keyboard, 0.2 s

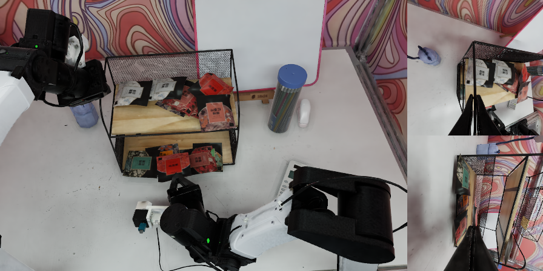R -62 705 366, -31 28 91, -10 -96 26, 3. L -215 548 500, 29 80 53, 93 -37 6, 4. Camera 790, 0 82 57, 100 1 0

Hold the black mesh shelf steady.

R> a24 r4 s5 i1 q4 x3 L> x4
